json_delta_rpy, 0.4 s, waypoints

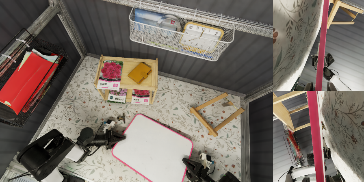R 265 -233 79, 46 87 -17, -36 1 -93, 18. L 275 89 59, 36 -92 -15, 39 0 92, 17. Camera 232 -1 807, 40 13 -91, 30 -95 0

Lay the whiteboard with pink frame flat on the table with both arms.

{"right": {"position": {"x": 8.2, "y": 0.7, "z": -13.2}, "rotation": {"roll": -14.6, "pitch": -0.3, "yaw": 2.0}, "grip": 0.50}, "left": {"position": {"x": 4.4, "y": -1.0, "z": 0.6}, "rotation": {"roll": 13.5, "pitch": -2.9, "yaw": -3.4}, "grip": 0.48}}
